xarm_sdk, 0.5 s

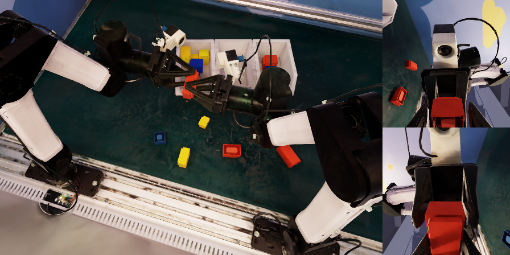R 248 23 190, -3 100 0, 21 1 -98, 31. L 280 37 197, -1 -100 0, -24 0 97, 49. Camera -87 -78 699, 42 13 -90, 28 -96 -1
right.set_servo_cartesian([248.3, 22.7, 190.0, -89.8, -12.1, 1.9])
right.set_gripper_position(275)
left.set_servo_cartesian([280.0, 36.8, 197.0, 90.1, -13.9, -0.6])
left.set_gripper_position(430)

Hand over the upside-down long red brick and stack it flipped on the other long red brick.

right.set_servo_cartesian([246.4, -16.9, 180.7, -94.6, -12.7, 2.9])
right.set_gripper_position(0)
left.set_servo_cartesian([274.5, 64.4, 191.6, 94.2, -16.6, -1.6])
left.set_gripper_position(554)
